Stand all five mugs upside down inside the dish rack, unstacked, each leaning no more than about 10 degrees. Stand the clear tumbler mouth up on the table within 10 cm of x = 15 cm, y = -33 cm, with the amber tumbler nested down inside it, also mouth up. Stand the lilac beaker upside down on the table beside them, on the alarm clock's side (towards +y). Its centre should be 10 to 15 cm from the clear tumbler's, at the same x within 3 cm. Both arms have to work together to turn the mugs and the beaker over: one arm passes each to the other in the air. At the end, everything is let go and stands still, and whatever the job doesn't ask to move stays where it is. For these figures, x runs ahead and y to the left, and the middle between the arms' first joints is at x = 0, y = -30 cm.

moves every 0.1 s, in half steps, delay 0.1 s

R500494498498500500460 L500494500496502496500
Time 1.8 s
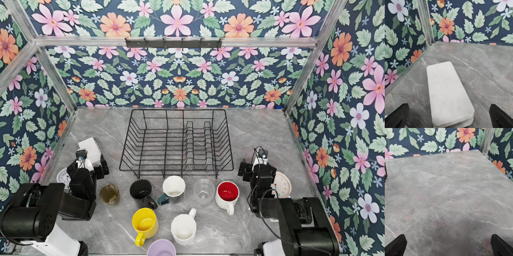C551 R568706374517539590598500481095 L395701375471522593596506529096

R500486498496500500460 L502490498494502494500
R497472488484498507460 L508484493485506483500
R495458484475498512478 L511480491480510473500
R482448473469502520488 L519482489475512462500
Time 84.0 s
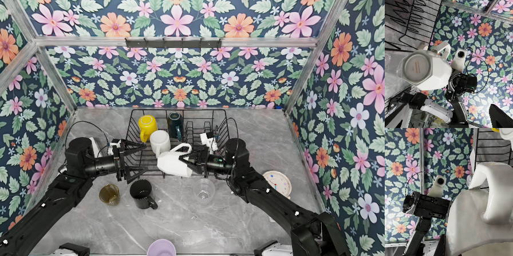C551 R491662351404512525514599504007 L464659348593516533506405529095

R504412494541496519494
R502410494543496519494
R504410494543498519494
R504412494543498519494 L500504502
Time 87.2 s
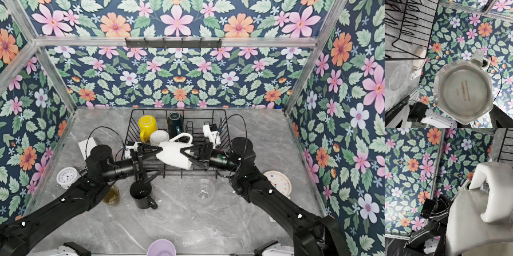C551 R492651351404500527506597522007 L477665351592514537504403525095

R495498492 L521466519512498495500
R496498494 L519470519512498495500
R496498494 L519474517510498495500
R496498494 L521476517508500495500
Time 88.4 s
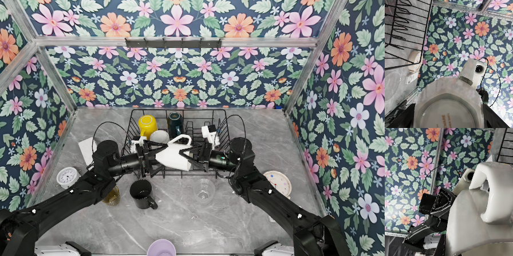C551 R491652350403501524506598521007 L481663355593511536503402522076

R500494502 L508490501
R500496502 L506492502
L506492500
R500496500 L506492500
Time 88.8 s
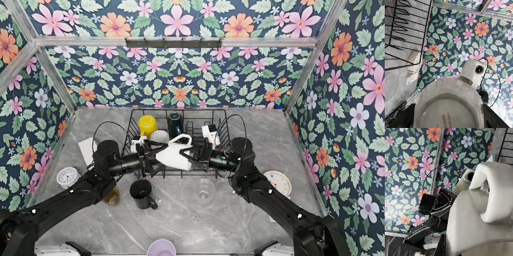C551 R491652350403501524506598521007 L481663355592511537503402521076

L506492500
L506492500
L506492500
L506492500
R500496500502500502528 L506492500
R500496500502500502528 L506492500
R498502500500500500520 L504492500
R498514500494500498500 L504486498506504498490
R500516502492500497500 L502488498506504498490
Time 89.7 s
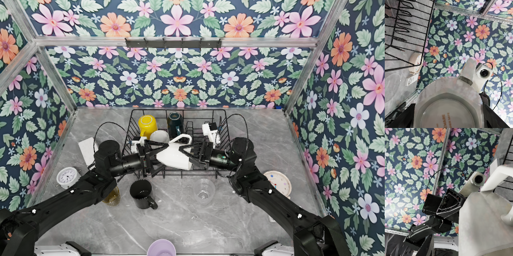C551 R491649350403497524504597526034 L481664356592512538503403523076

R500516500492500497500 L502488498506504498490
R507518491492496497500 L498492494502506500490
R517520483490492497500 L491494491500510500490
R545530479487494493500 L474502496497508508490
R569542477487498489500 L456512501495504514490
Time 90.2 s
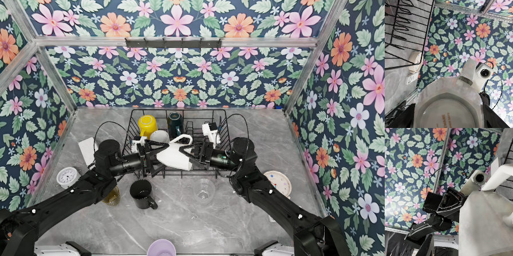C551 R492649348402497520503596526034 L482663355593513535504403524076

R563546486485502487500 L454516505495500514490
R568554497491512481500 L451514517500494526490
R573566505492520474500 L453510523502492536490
R555578506484516475500 L465486520510496527490
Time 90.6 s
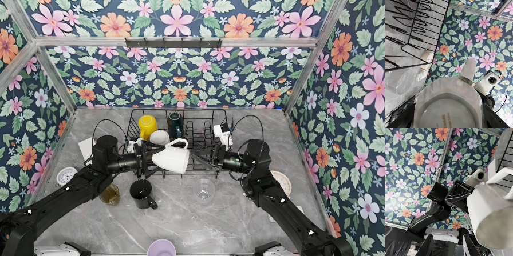C551 R503647346403499526508594533034 L476669356590528533517407532076

R553588512486520469500 L474472530518496531490
R549594515486522465500 L480478535519496539490
R559588520491528459500 L485478543519496547490
R566576524497532454500 L487480547520496553490
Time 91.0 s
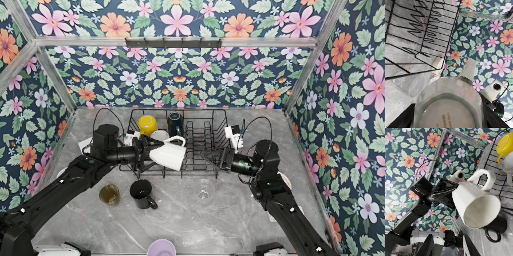C551 R511651348407509536523590537034 L474665362584541536533409527076

R566576524499532452500 L489486541518498555490
R568582523497532450500 L486494537516498557490
R570590521492532448500 L482496537514496559490
R571588519492532448500 L480494537514496559490
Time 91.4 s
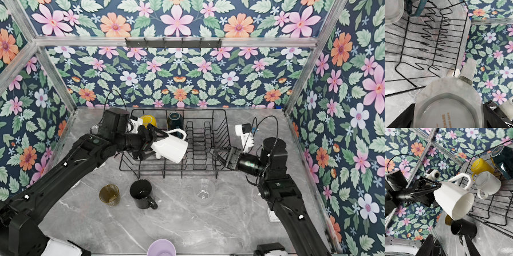C551 R519653352417521552547577543034 L475664368570560539557420521076

R573586517492530448500 L479492540514496559490
R575584515492530448500 L477490540514496559490
R575582515492528446500 L477490542514494559490
R575580513490528447500 L477488542516492557490
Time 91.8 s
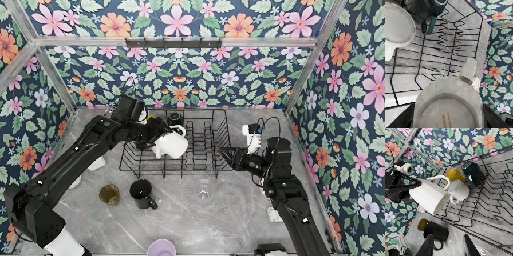C551 R528657356432533565569560541034 L476662374551575542577439517076

R575576511490528445500 L478494534516492557490
R577576511488528445500 L478500526518490557490
R579576509488526445500 L477512514516490559490
R581576507486526445500 L476518506514490561490
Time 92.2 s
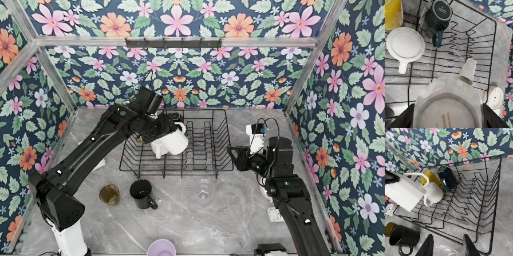C551 R537660360450543575586538535034 L479663378531583546591459513076

R578576505484524447500 L476520504514488559490
R572574503483522451500 L474516506514488555490
R560570500481518459500 L466510508515488545490
R552568496480516465500 L467502510515488539490
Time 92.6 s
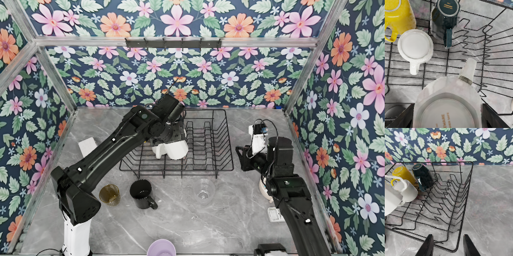C551 R545664363468549581595516528034 L482668376511587548598482511076

R544564495478514471500 L469498512514490533490
R540564493478512477500 L475494514514490529490
R531562490477510482500 L475494512512492525490
R525560488477508488500 L475494512511492521490
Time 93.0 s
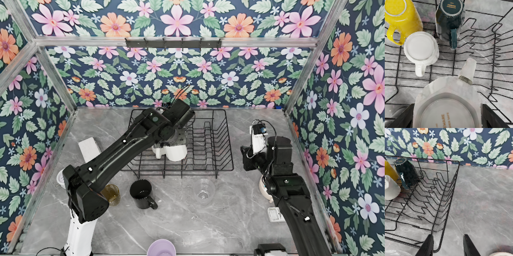C551 R549665364477552583597505524034 L483670376502586550599492510076

R523560486475508490500 L475492512511492519490
R519562487475506492500 L479492513511492517490
R517560487475506492500 L479492513511492517490
R515558485476506494500 L475490514511492515490
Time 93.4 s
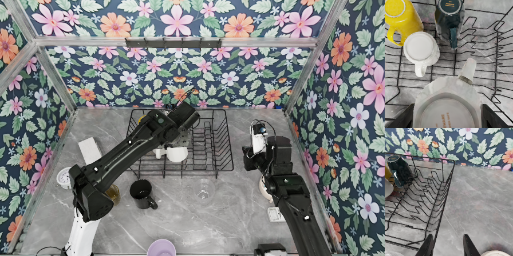C551 R550666365481553583597501522034 L485671376499586551599495509076

R513558483476506496500 L469488512509490513490
R511556483476504498500 L467484512509490511490
R509556481476504500500 L467484514509490511490
R509556481476504500500 L467486514509490511490
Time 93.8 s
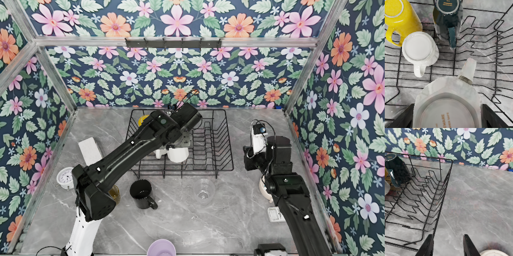C551 R551667365482553583598499522034 L485671376498586552599497509076

R507552483478504499500 L469488512509492509490
R507542485482502499500 L477492510507494508490
R505532488486502499500 L484496507504496506490
R503522490492502501500 L488498503
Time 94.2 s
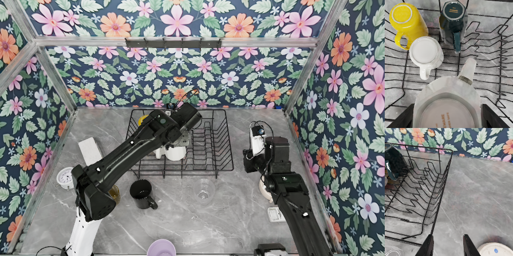C551 R551671363483560578598500521034 L482670377494584554599500511076

R502514494 L490498501
R502508498 L494500500
L494500500
R500494502 L496500498
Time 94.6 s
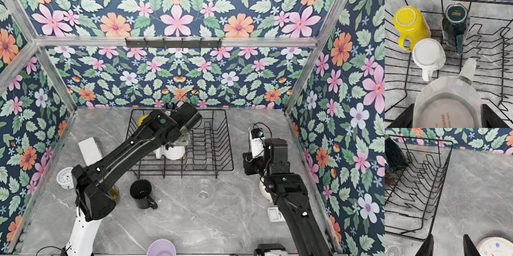C551 R552673362483562577598501521034 L482670377492583555599501512076

R500494502
R500494502
R500496502 L500496498
R500494502 L500494498
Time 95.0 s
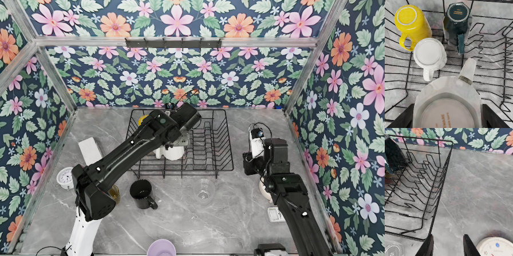C551 R552673362483562577598501521034 L481671377492584554599502512076

R500496502 L500494498
R500496502 L502494498
R500496502 L502494498
R500496502 L500494498
L500494498
L502494498
L502494498
L502496498
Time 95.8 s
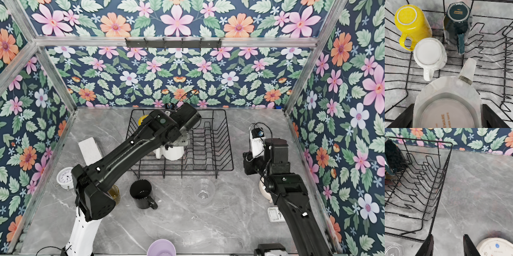C551 R552673362483561577598501520034 L481670377492583554599502512076

L502496498
hold
hold
hold
hold
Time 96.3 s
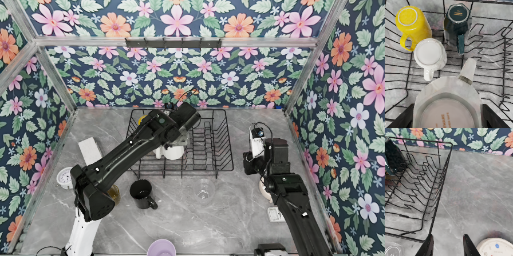C551 R552673362483561577598501520034 L481670377492583555599501512076

hold
L513504509506500494490
L521504519509500489490
L521526521511500489490
L521542521511500487490
L515560517507500491490
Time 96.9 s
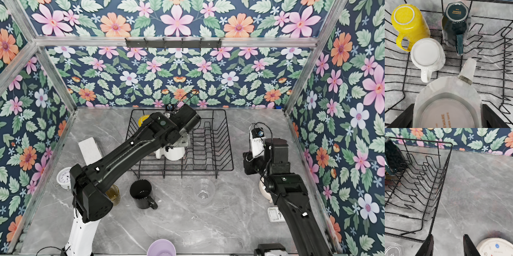C551 R552673362483561577598501520034 L481675377493583556599500512076

L515566517507500491490
L517568517507500491490
L513570513507500491490
L511560511507500491490
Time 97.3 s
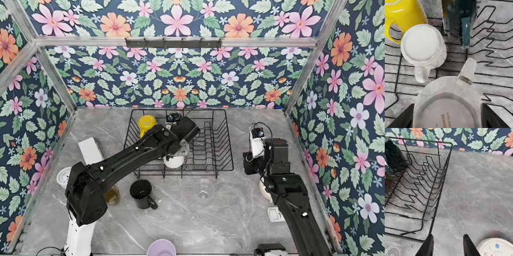C551 R552673362483561577598501520034 L480689377491584554599503512076

L509552509506500494490
L509534509506500494490
L507524508504500496490
L507514508504498496490
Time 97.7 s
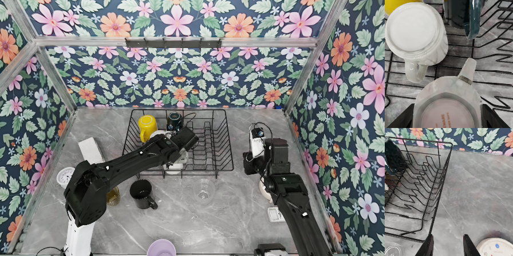C551 R552673362483561577598501520034 L480697376491584554599502512076

L504514506
L504514504500500498517
L504514504500500498517
L502514502500500498516
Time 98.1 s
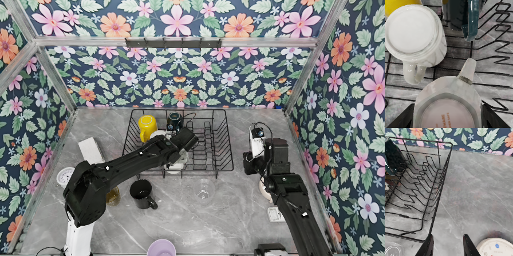C551 R552673362483561577598501520034 L481696377493583556599500512092

L498520498
L496528494494500504500
L496530494492500507500
R496506494494502498500 L489520487491498509500
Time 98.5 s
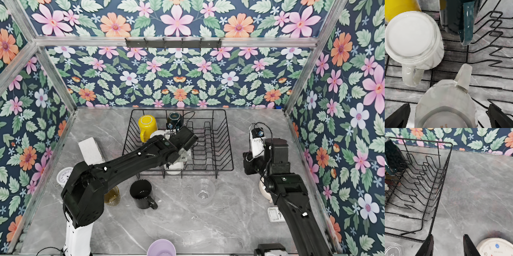C551 R552673362483561577598501520034 L481695377494582557599499512093

R489514489490506497500 L482514477487498513500
R463518480486502495500 L482490471489498513500
R436522474481496493500 L490464471493500511500
R440518476484496495500 L495452478496500506500
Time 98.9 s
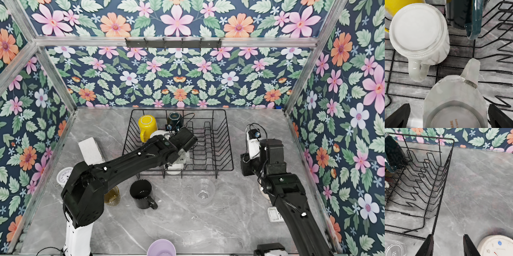C551 R546675360483565574597500522034 L478695375490584553599504513093

R443514480484496495500 L505436484504504500500
R439510480485496493500 L509428487508508495500
R424508479485492493500 L513416491514510493500
R447506484488496495500 L514426495512508493500
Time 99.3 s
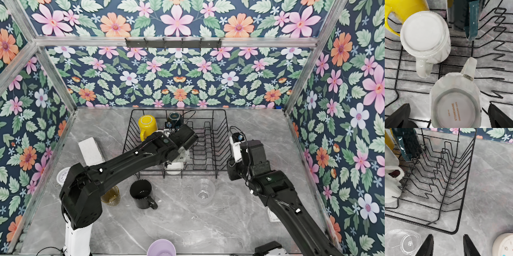C551 R533677357479570568595499530034 L479688374492583556599502512093

R451508483488496495500 L496436494514512495500
R445510482487494493500 L477450492512514497500
R422510475485488493500 L463454490514516497500
R443508482487492493500 L474462496512514497500
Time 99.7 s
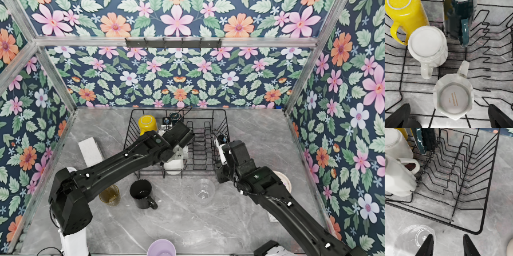C551 R523679354476574563593499536034 L477680371497579561600499506093

R447510482487494493500 L460472501510514497500
R443510480487494491500 L448486500508514499500
R424514473485488491500 L429492493506516502500
R446512480487492493500 L454486497506514498500
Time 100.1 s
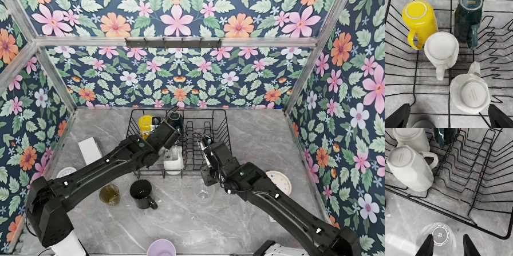C551 R511680351473578557590500543034 L466678370497577564600501503093

R448512479487494491500 L460482497508516495500
R444512476485492489500 L458486497508518495500
R424514471485488489500 L439496490506520498500
R446514476487490491500 L460490497506518496500
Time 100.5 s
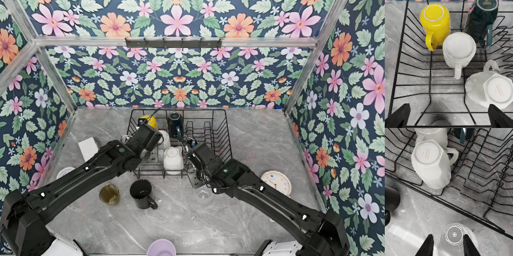C551 R500682348471581550587500549034 L454677368499575566600501500093

R450516475487492489500 L464486496508520495500
R444516474485490487500 L464488496508522495500
R424518469483486487500 L443494492508522497500
R448518473485490489500 L464488498508520495500
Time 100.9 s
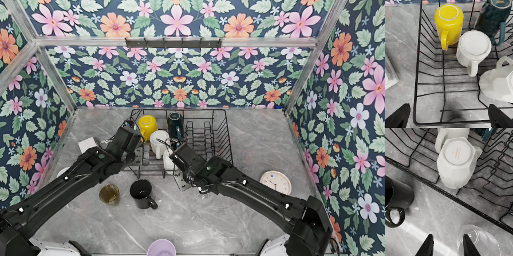C551 R489683345471585544584501554034 L443677366502574567600501496093

R452522469483490487500 L470484498510524495500
R448520465483488487500 L466488500510526493500
R425520461481484487500 L447492494510526495500
R421528453477482484500 L443486494512526495500
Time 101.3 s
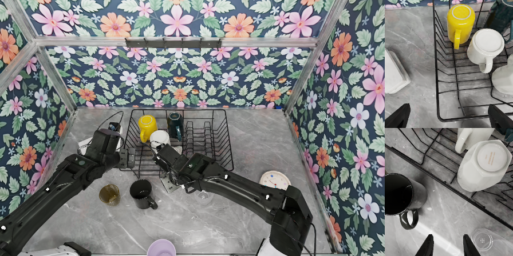C551 R479685343471588538580501559034 L431677365505572569600500492093

R425530453477482482500 L450480495514530495500
R433530452477482482500 L452480497516532495500
R435530454479482483500 L452484499516530495500
R433528456479482485500 L454482499516530495500
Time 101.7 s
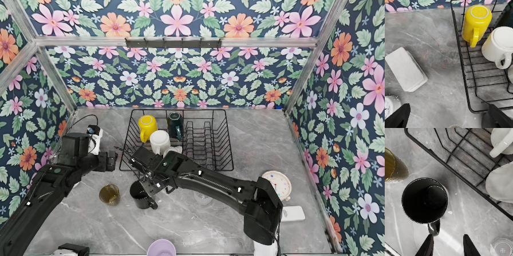C551 R464687339471591528575503566034 L417675362508569572599500489093

R429526459481482487500 L454480501516528495500
R456524465483486487500 L478480503516526495500
R470530468485486487500 L480482505514524497500
R478534471487488487500 L480482505514520497500
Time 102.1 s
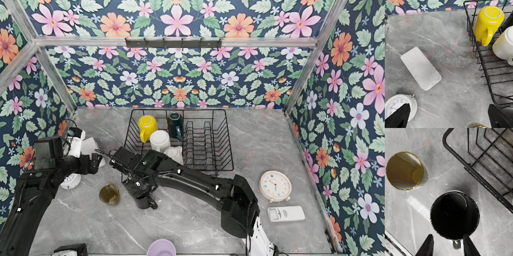C551 R453689336470593521571507570034 L407675361512567573599499485093

R474532476489486489500 L470482506514516497500
R474534474489486491500 L474484508514514497500
R486530475491488489500 L493486511512516497500
R496526476493488488500 L499488510510514497500
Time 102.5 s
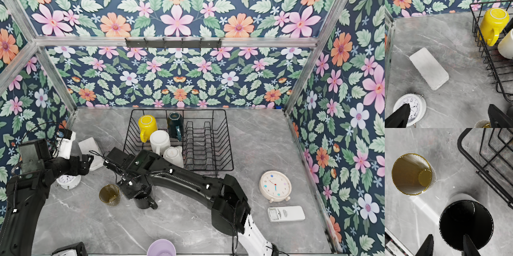C551 R448692336470594518569509572034 L399674360511565575599499486093

R501526478493490488500 L499488512510512497500
R503528478493490488500 L493490513508510497500
R503528480493490488500 L493490513508508495500
R501528480493490488500 L495490514508508495500
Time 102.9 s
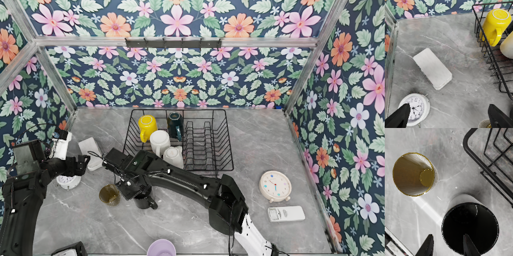C551 R447693336470594517568509572034 L396674360511564576599500487093

R501528482493490488500 L495488514508508497500
R501526482493492488500 L495488514508508497500
R505524480495492488500 L497486514508510497500
R507522480495492488500 L503486516508510497500
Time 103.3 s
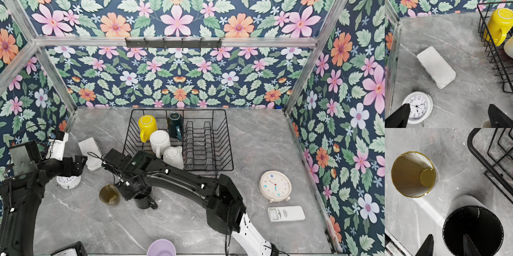C551 R446694336470594516568509573034 L394675359509565576599499488093

R507520480495492490500 L509484515510512497500
R507520480495492490500 L511482515510512497500
R507520480495492488500 L511482515510512497500
R507520481495492490500 L509484515510510497500
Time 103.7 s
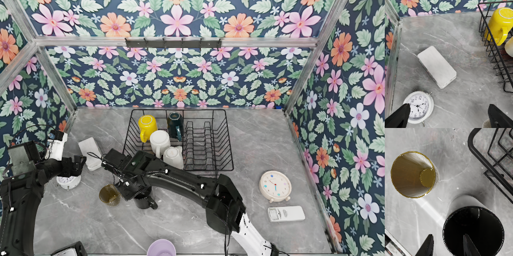C551 R446694336471594516567509573034 L394675359511564576599499487093

R507518483495494490500 L509484513508508497500
R505512488495496492500 L507486512506506500500
R506506494 L503488508
L500490506
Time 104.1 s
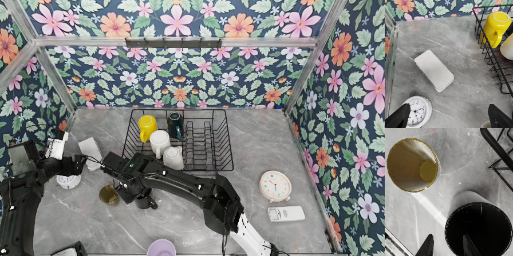C551 R447697333474596513566508575034 L395674361514562577599498484093

L500492502
R498496500 L500494500
R498496502
R498496502
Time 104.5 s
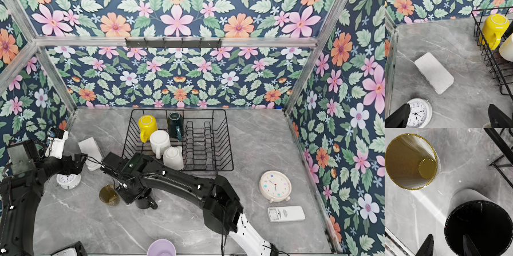C551 R447697333475596512566508575034 L395673361514561578599499483093

hold
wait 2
R521508491495500488500
R545514479490500477500
R515516489493500480500
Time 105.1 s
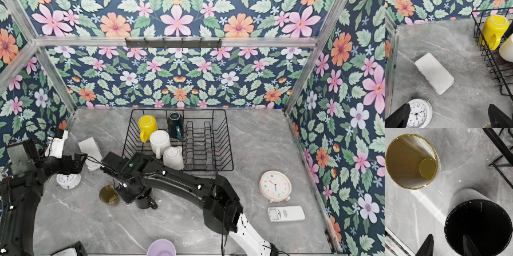C551 R449696332477597511566507575034 L395673362514561578599499483093

R482516501495500490500
R466514506
R478528503500500498500
R490534501
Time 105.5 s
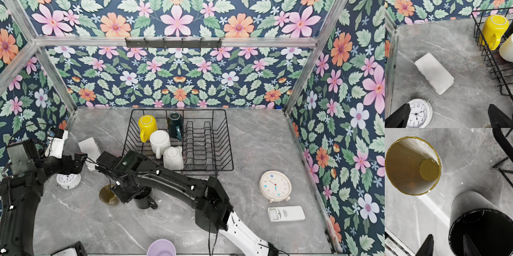C551 R444698334479597510565506575034 L395673362514561578599499483093

R494532502
R498536502
R502538500
R506536498500502496500
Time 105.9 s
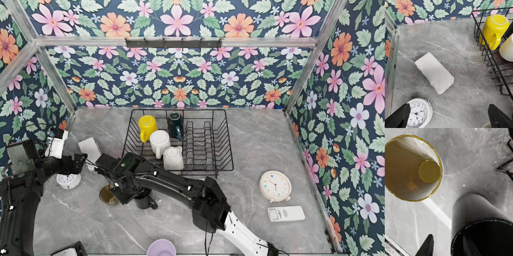C551 R445704333481598509565506575034 L395673361514561578599499484093

R504520500
R502510500502502500500
R506510498
R508506497500502498500
